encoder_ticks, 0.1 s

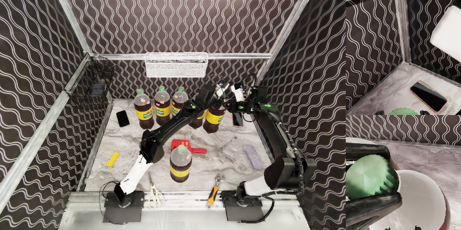R joints -2 86 84 -39 -30 -2, 418 -240 298, 67 47 -57, 35 -88 -31, 21. L joints -49 137 142 -17 1 6, 453 -217 333, 62 -75 -23, -78 -62 -9, 32. Camera -124 57 884, 62 -1 -78, -1 -100 0
2024,3022,3008,1599,1705,2029,21,1492,3606,3666,1849,2060,2111,32

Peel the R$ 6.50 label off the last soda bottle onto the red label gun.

1996,2991,3029,1532,1681,2007,16,1491,3604,3665,1846,2060,2112,27
